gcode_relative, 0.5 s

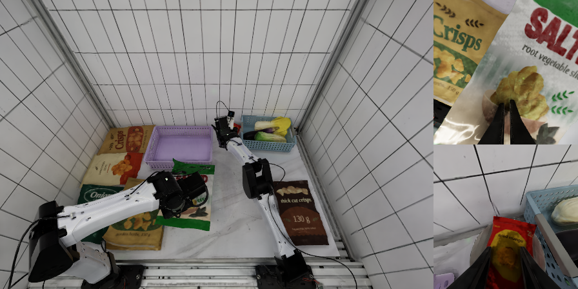R 682 -138 71, 83 -23 -51, -29 -96 -4, 48. L 208 84 138, 26 13 -96, 45 -89 0, 5. Camera -54 -65 801, 65 0 -76, 0 -100 0

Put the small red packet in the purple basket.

T1 G91 G1 X0.2 Y-0.6 Z0.6 A0.0 B0.0 C0.0 S47.6
T2 G91 G1 X-13.7 Y-22.5 Z-53.5 A0.2 B-0.2 C1.1 S3.0
